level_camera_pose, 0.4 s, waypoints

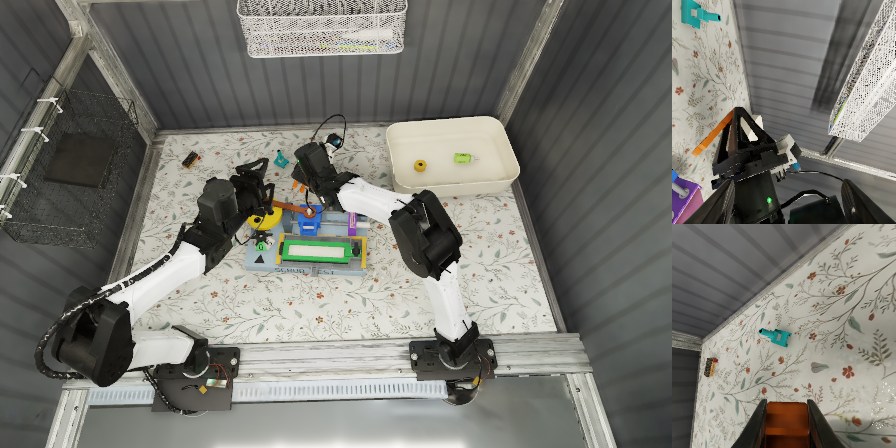R -102 821 658, -32 55 77, 77 62 -13, 28. L -183 718 556, 38 21 90, -6 -97 25, 70. Camera 959, -2 86 50, 100 3 0
R475705414468555577577562487028 L454680389538521590494403525070

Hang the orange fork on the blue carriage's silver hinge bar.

R476687415481533592529592473000
